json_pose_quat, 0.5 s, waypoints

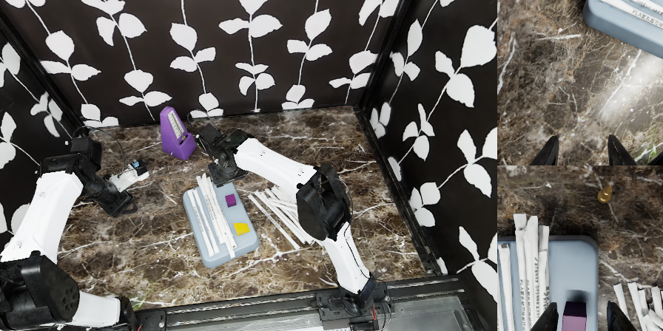R 373 11 121, 29 11 -95, 28 -96 -2, 43. L 289 287 167, 16 -20 -97, -76 -65 1, 43. Camera -117 -30 879, 57 -3 -82, -10 -99 -3
{"right": {"position": [0.373, 0.011, 0.121], "rotation": [0.033, -0.978, -0.136, -0.153], "gripper": 0.043}, "left": {"position": [0.289, 0.287, 0.167], "rotation": [0.056, 0.902, -0.413, 0.114], "gripper": 0.043}}

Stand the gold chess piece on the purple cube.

{"right": {"position": [0.494, 0.005, 0.097], "rotation": [0.049, -0.943, -0.275, -0.180], "gripper": 0.039}, "left": {"rotation": [0.057, 0.902, -0.413, 0.113], "gripper": 0.044}}
